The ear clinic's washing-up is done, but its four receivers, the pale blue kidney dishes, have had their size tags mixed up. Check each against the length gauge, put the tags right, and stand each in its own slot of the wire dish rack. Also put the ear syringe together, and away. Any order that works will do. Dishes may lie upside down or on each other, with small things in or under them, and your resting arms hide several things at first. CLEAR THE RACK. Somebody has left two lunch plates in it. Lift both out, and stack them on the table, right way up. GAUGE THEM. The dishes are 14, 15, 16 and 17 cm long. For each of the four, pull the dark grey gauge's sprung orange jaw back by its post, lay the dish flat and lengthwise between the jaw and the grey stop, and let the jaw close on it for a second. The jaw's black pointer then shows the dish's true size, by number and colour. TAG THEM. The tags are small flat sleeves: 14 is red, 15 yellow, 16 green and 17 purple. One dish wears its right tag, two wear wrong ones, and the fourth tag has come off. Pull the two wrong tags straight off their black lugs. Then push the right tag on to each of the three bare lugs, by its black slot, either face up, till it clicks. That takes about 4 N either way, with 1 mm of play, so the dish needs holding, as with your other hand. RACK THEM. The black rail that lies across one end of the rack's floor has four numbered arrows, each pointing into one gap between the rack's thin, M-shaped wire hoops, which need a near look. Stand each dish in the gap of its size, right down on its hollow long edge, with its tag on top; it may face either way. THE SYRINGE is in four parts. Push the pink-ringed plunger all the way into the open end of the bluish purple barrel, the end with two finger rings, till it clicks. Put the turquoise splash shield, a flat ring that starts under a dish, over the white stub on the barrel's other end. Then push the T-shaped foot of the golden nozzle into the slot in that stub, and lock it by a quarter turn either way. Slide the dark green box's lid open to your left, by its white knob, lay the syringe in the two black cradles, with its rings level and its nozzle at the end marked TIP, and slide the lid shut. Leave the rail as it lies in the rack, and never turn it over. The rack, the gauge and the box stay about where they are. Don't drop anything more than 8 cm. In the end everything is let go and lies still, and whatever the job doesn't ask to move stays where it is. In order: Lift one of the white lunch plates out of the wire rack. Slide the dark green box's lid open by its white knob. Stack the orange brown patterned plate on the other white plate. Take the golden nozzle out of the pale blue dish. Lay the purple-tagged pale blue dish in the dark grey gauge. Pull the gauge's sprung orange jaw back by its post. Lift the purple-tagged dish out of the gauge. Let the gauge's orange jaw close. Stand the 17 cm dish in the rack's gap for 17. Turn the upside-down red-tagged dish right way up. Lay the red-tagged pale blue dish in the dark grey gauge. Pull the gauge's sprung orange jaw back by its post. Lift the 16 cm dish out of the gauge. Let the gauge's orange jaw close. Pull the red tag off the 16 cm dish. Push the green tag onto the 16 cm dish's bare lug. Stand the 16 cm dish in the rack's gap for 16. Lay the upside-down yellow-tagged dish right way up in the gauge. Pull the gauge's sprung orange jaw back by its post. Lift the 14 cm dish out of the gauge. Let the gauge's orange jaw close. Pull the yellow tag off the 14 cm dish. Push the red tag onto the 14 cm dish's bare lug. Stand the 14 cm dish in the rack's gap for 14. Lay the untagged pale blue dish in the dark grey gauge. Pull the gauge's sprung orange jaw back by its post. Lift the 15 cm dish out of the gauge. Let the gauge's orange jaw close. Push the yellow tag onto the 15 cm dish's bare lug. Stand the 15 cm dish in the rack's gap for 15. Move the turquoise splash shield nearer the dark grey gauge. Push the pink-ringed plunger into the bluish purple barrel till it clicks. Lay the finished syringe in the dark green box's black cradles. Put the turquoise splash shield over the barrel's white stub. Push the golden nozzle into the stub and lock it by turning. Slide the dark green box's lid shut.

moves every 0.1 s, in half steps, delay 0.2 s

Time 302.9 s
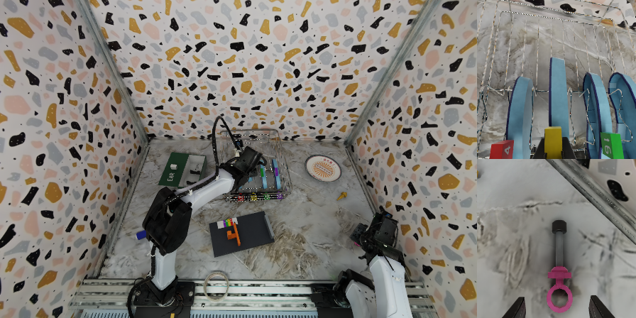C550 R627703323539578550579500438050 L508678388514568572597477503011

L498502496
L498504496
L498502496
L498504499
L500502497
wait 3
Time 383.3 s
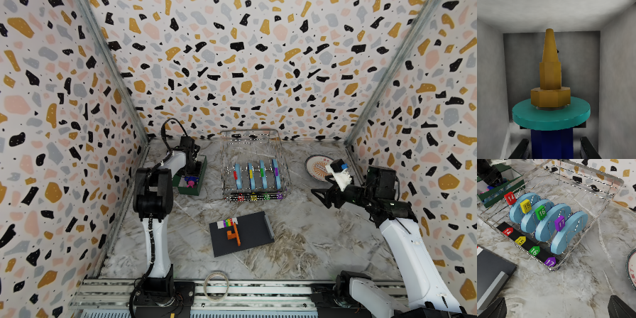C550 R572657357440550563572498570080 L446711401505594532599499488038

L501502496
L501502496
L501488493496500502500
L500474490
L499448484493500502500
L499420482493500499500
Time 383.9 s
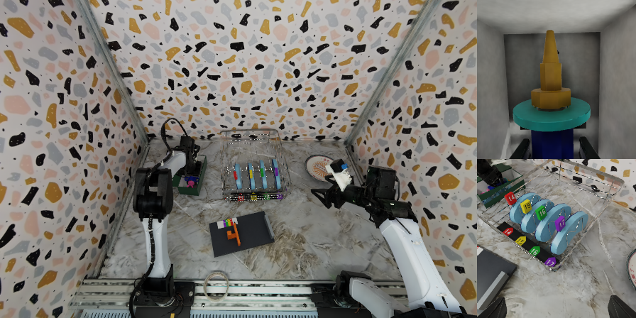C550 R572657357440550563571498570080 L446711401505594532599499488038

L492402468
L485398451
L474400429502502501505
L469406423507504501505
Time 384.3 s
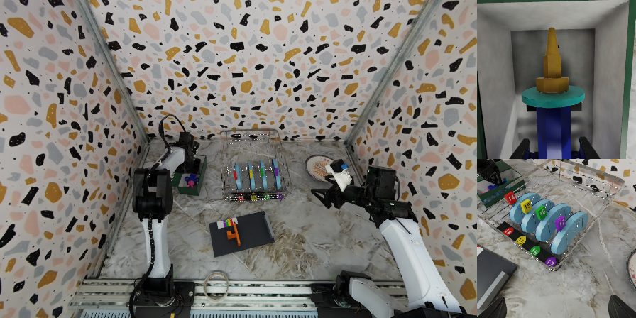C550 R572657357440550563571498570080 L445704399505596528599498488038

L475430428
L480448444503502500500
L495468468
L503484477
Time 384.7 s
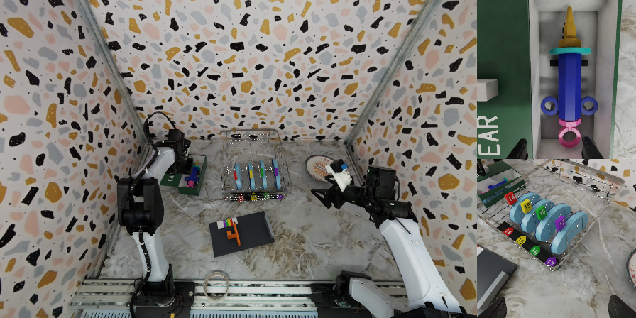C550 R572657357440550563571498570080 L440692390504595531600499490042

L505488481
L505486484
L505484486
L505482486
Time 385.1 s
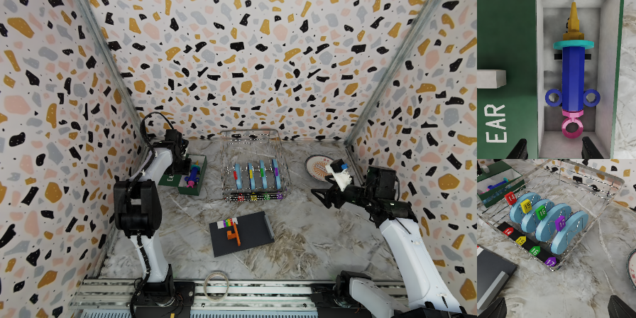C550 R572657357440550563571498570080 L439691388504595531600499491042

L504484488
L503488492
L502494497
hold
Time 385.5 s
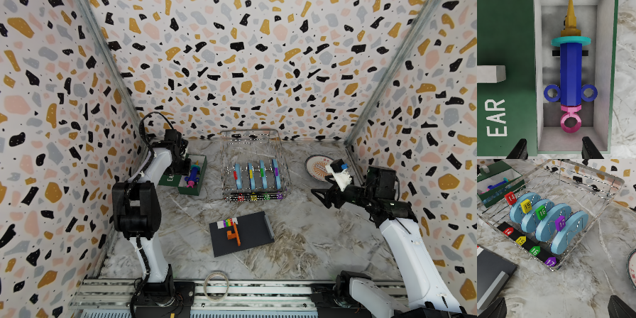C550 R572657357440550563571498570080 L439689386504595531599499489042

L501504498
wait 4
L493500512507502501500
L483500522511502499500
L462496549527504498506
L440488577541504499506
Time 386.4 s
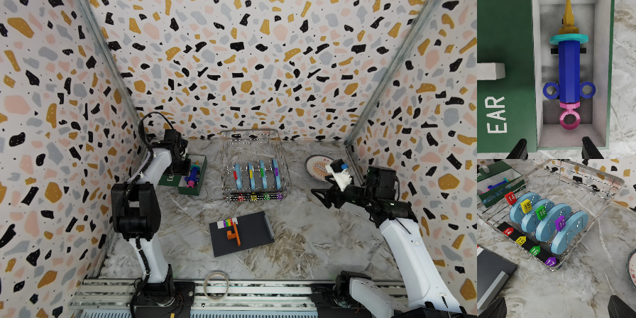C550 R572657357440550563571498570080 L439689386505595531599499488042

L428482593550506498507
L426476602557508499505
L443488577541504499500
L459506549524500498500
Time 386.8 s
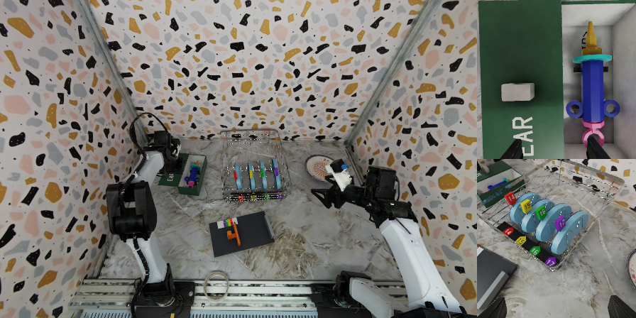C550 R572657357440550563571498570080 L430690393507590544599499488050

L481510531511500499500
L493514522506502499500
L495516519
L495516519
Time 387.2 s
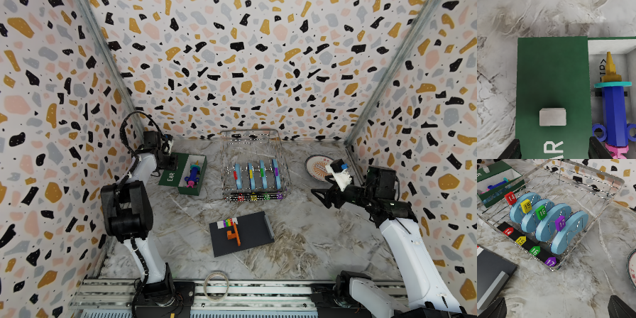C550 R572657357440550563571498570080 L424688398507584554599500488052

L494524521
L493532525506500499500
L494544528507500501500
L494548528508500499500
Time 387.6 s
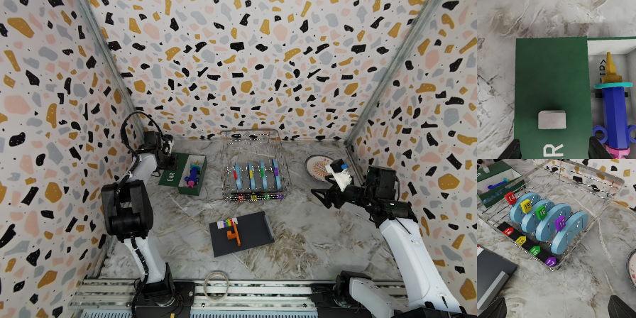C550 R572657357440550563571498570080 L424689399507584554599500487052

L494548524506500499500
L496546518503500500500
L495530514
L496516512
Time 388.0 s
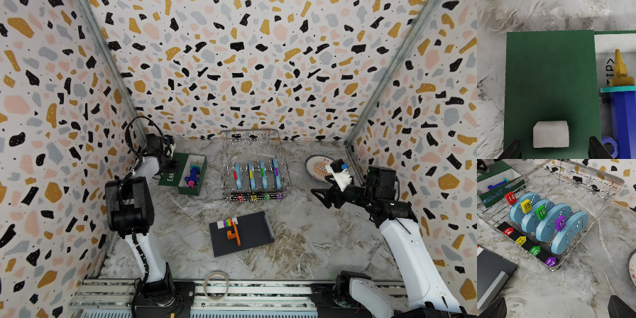C550 R572657357440550563571498570080 L424697400508584554599499487052

L495506514
L496506512
L496506512
L495508509
